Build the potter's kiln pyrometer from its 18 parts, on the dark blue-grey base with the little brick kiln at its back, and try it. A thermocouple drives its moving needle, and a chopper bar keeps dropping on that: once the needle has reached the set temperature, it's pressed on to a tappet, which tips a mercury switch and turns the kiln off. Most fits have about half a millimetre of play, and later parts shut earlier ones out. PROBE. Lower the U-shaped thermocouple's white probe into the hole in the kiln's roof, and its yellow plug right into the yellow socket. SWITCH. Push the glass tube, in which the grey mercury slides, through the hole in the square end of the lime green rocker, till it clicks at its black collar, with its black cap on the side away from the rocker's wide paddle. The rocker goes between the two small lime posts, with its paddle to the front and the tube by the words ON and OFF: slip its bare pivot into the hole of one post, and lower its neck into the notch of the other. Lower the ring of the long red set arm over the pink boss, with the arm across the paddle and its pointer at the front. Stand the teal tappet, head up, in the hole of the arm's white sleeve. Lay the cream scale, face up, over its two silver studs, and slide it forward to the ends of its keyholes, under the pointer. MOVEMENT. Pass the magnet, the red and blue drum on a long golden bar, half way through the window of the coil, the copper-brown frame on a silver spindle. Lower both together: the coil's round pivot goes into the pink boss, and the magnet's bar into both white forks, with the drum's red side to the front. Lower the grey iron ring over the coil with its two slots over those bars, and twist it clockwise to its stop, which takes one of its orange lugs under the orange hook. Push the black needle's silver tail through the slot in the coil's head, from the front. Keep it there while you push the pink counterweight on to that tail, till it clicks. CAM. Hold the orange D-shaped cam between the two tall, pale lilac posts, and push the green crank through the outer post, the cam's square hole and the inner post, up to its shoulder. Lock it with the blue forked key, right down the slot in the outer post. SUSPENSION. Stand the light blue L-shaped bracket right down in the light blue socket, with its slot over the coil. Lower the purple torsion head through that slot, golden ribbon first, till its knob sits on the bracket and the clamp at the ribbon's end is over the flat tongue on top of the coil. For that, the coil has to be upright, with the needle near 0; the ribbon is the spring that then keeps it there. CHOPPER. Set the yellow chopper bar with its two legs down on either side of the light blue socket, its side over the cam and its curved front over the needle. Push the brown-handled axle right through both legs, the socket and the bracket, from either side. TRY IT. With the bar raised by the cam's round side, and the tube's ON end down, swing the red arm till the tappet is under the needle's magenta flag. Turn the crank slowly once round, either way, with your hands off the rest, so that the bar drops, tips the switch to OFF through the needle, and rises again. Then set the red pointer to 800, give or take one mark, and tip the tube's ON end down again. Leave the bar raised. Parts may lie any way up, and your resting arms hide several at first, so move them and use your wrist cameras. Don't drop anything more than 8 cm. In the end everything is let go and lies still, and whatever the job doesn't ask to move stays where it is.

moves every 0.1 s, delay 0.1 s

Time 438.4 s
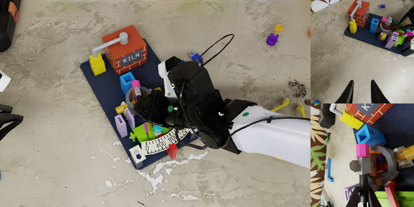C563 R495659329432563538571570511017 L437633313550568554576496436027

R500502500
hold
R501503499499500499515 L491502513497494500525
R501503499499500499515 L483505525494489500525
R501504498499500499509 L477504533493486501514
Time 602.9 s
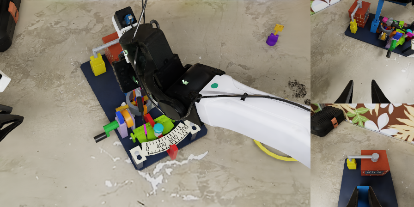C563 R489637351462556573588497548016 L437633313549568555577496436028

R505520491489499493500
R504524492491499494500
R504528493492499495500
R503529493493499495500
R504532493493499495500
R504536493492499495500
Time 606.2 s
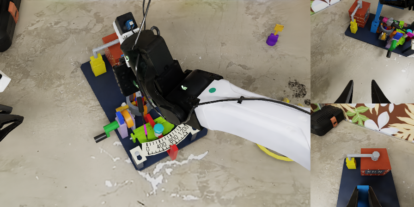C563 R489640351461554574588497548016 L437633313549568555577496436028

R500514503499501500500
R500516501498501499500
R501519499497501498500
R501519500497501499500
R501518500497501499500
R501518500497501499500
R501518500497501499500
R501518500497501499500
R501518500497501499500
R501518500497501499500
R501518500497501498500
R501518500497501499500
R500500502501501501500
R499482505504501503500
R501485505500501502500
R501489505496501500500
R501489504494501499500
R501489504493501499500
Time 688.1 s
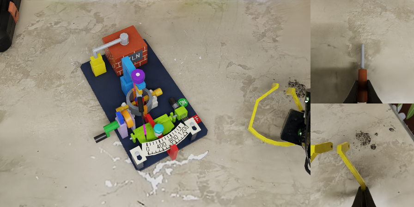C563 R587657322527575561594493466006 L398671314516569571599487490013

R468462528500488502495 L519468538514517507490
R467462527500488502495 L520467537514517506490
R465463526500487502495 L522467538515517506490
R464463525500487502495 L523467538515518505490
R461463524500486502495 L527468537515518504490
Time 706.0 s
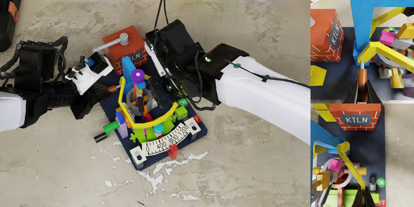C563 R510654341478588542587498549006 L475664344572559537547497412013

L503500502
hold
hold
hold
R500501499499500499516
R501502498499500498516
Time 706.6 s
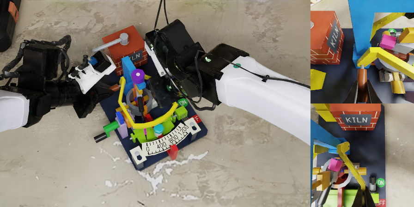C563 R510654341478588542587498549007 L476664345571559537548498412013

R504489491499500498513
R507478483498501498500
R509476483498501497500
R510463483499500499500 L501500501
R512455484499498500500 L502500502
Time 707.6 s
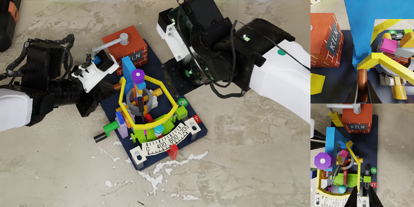C563 R516636338474587541585500552020 L478664345571559537547498412013

R540497483498489503500 L504500502
R540498481498489503500 L504500502
R539495481501489505500 L504500502
R539494481504489506500 L504500502
R535496479504489506500 L504500502
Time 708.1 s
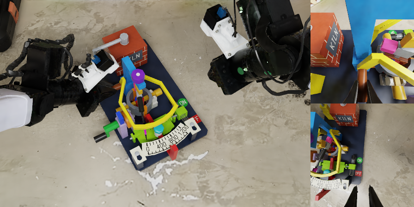C563 R537632336468586540582504557020 L478664345571559537548497412013

R532496477507489506500 L504500502
R530496476508488507500 L504500503
R531499473508488507500 L504500502
R529499471511489507500 L504500502
R524501470512489506500 L504500503
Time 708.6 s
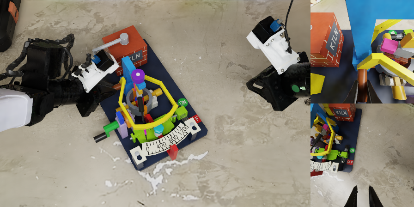C563 R553631331461581545579505561020 L478664345571560537548497412013

R518502470512489505500 L504500502
R511500477510489504500 L504500502
R507503481508492503500 L504500502
R505506483505494503500 L504500502
R504509483503496503500 L504500502
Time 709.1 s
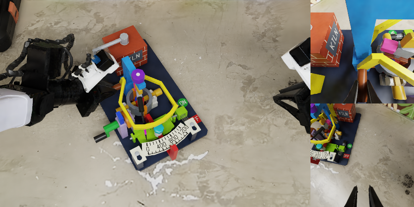C563 R565630323455571554576498565020 L478664345571560537548497412013

R504507486503497503500 L504500502
R502507487502497502500 L504500502
R501507488501498502500 L504500502
R500507488501498502500 L504500502
R499507489500498503500 L504500502
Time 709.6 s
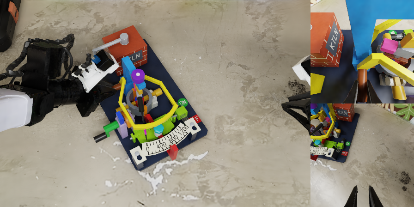C563 R568631320455569557576496565020 L478664345571560537548497412013

R499509492499498503500 L504500502
R498510494497498502500 L504500502
R496511494497498502500 L504500502
R496510494497498502500 L504500502
R496510494497499502500 L504500502
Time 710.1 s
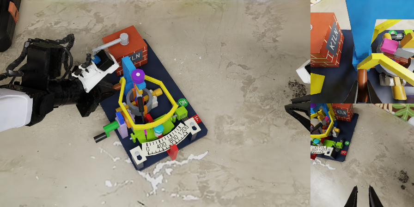C563 R570631319456568558576495564020 L478664345571560537548497412013

R496509494497499502500 L504500503
R496509494497499502500 L504500502
R496509494497499502500 L504500502
R496507495497499502500 L504500503
R497503496 L504500502
R498500498 L504500502
R498501498 L504500502
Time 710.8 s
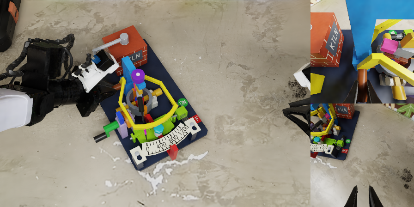C563 R569633318455569557576497565020 L478664345571560537548497412013

R498501498 L504500503
R499501498 L504500502
L504500502
L504500502
L504500502
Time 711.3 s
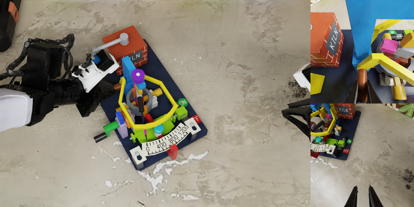C563 R569633318454569556576498565020 L478664345571560537548497412013

L504500502
L504500503
R488504501492501500512 L503499500500501500531
R476508502484503501512 L502498497500502500531
R466511503477505499506 L492493488497502500524
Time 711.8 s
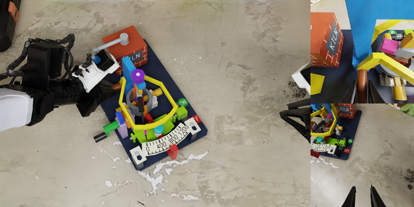C563 R566635317453571553575501566028 L478664345571560537548497412030

R466509505475510496500 L481488478495503500500
R472506504479513492500 L479473479496502500500
R477506503482515490500 L479458484499501499500
R481507502485516489500 L483452487499501499500
R489505504489514491500 L489461490
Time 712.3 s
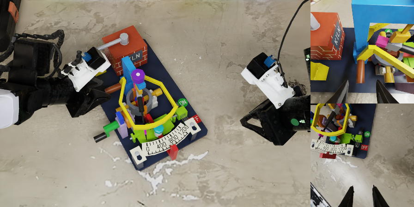C563 R551639315455584532575516564031 L474659342570562535548495413043

R486505502492514489500 L484463490497498500500
R480504500493513487500 L478465487495495502500
R472503499494512486500 L472462487494493503500
R471503499496512486500 L470457486495492503500
R473504498498513487500 L470459482495492503500
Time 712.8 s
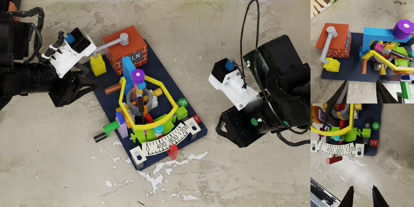C563 R539642311469593521581515556031 L468645341568563537552494415043

R472503496500513487500 L470462476493492503500
R481501500502511490500 L478474479494495502500
R481500501504510491500 L479474476494495502500
R479501499505509492500 L478474472494494502500
R472501497506508492500 L474467469494493503500
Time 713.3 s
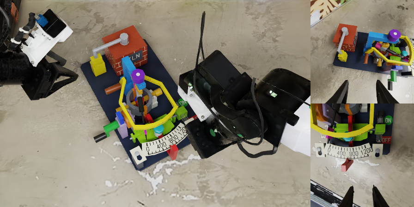C563 R526645305483597518586506550031 L459631337562567540560491421043

R477500499505507493500 L479470474496494502500
R486504504505505495500 L481471472496495502500
R492507506505503497500 L482475467495495502500
R491511505504500497500 L479471463494494502500
R492511506504500498500 L483474469497495502500
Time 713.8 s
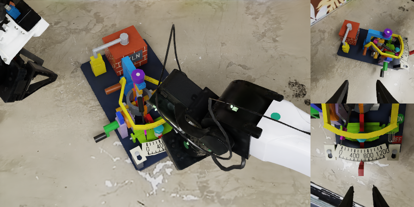C563 R518646302487597520587502549031 L452620329558570542567489426043

R495510506503500497500 L484474467497495501500
R499506507504501497500 L485476464496496501500
R500503507504501498500 L483472460496495501500
R500503507504501498500 L487476466498496501500
R500503506504501497500 L490474465500497500500
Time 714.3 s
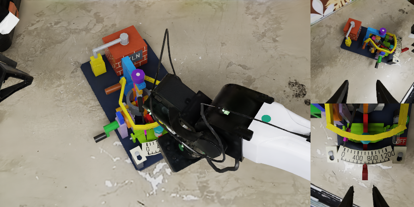C563 R517648301487597520587501550031 L446608320554571545572489432043

R500502505503501498500 L491473465500498499500
R500502504 L490467464501497499500
R501500503 L495473469
L497470477505501497500
L496467486509502497500
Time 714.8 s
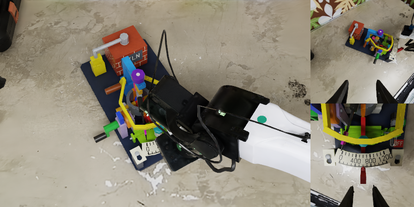C563 R517649303489597523587498550031 L442597312550570551576492436043

L492459493513502497500
L497469494510503497500
L496491505510504498500
L494511515510504500500
L490519524512503501500
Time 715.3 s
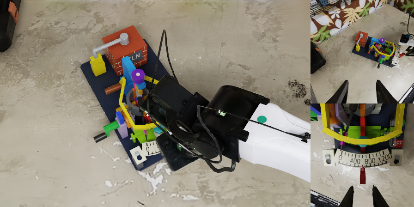C563 R517649303489597523587498550031 L438587313549563560577500436043

L493524519511502502500
L496526511509502502500
L499530504506502501500
L500521502505502501500
L500525500503501501500
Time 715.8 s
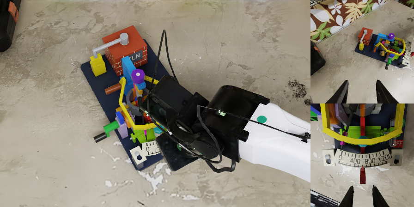C563 R517649303489597523587498550031 L435600318549562561577502436043

L500529498502501502500
L501538494500501502500
L500529495
L500529494501500502500
L501528494501501502500
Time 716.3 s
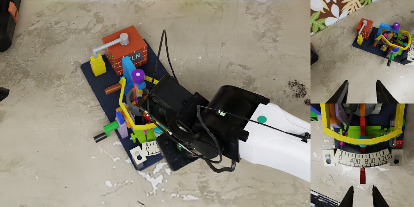C563 R517649303489597523587498550031 L435615318549564559577500436043

L502531491
L502527492500501502500
L502516495
L502511495501501501500
L502510493
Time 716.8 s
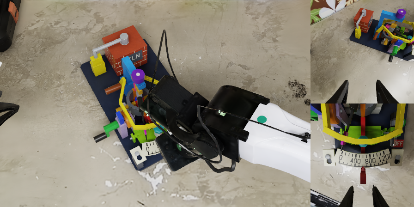C563 R517649303489597523587498550031 L435626317548567557577498437043

L502513491499501500500
L502512491
L501511492499501500500
L502511491
L502511491499500500500
